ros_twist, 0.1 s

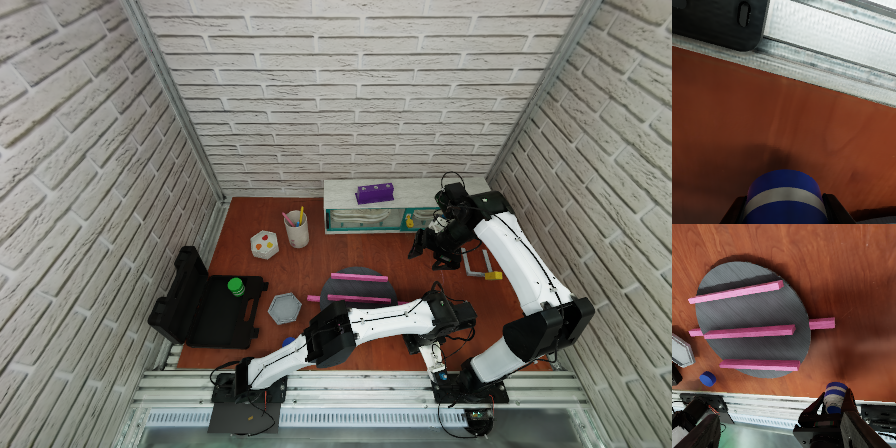R 271 -175 237, 3 33 -94, -27 -90 -33, 70. L 104 -168 53, 0 -3 -100, -26 97 -3, 44. Camera -117 65 879, 63 0 -78, 0 -100 0

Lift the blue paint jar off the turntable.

right_twist: {linear: {x: 0.007, y: 0.091, z: -0.029}, angular: {x: 0.27, y: 0.43, z: -0.16}}
right_gripper: {position: 0.070}
left_twist: {linear: {x: 0.031, y: 0.123, z: 0.054}, angular: {x: -0.09, y: -0.12, z: 0.14}}
left_gripper: {position: 0.033}
